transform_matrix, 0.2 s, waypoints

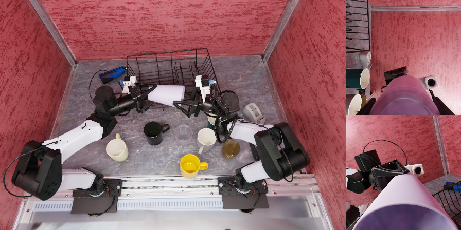R 277 -46 272, 26 95 16, 93 -20 -30, 85. L 303 47 269, 42 -91 -1, 2 -1 100, 65. Camera -159 -29 889, 50 1 -87, -2 -100 -2
right matrix: 0.259 0.931 0.258 0.277 -0.224 -0.202 0.953 -0.046 0.940 -0.305 0.156 0.272; gripper: 0.085
left matrix: 0.907 0.020 0.421 0.303 0.422 -0.005 -0.907 0.047 -0.016 1.000 -0.013 0.269; gripper: 0.065

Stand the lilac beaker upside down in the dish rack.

right matrix: 0.251 0.934 0.256 0.277 -0.226 -0.200 0.953 -0.046 0.941 -0.297 0.161 0.274; gripper: 0.073
left matrix: 0.904 0.012 0.427 0.303 0.427 -0.005 -0.904 0.047 -0.008 1.000 -0.010 0.271; gripper: 0.025
